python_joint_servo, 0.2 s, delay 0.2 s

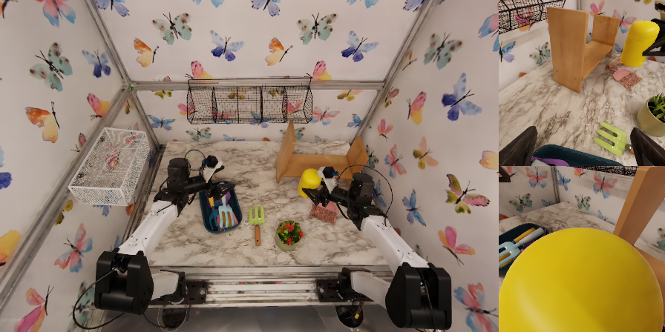R joints -2 66 39 1 -48 -22, 328 -195 222, 63 71 -31, 75 -66 0, 71. L joints -8 75 52 -3 50 19, 338 129 262, 47 -84 -29, -87 -49 1, 93. Camera -110 51 902, 62 -1 -79, -1 -100 0
right.servo_j([-0.041, 1.158, 0.672, 0.010, -0.833, -0.384])
right.gripper.move(0.071)
left.servo_j([-0.133, 1.304, 0.913, -0.055, 0.878, 0.336])
left.gripper.move(0.093)

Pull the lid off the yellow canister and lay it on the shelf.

right.servo_j([0.129, 1.223, 0.752, -0.065, -0.929, -0.458])
right.gripper.move(0.030)
left.servo_j([-0.215, 1.409, 1.094, -0.285, 1.064, 0.520])
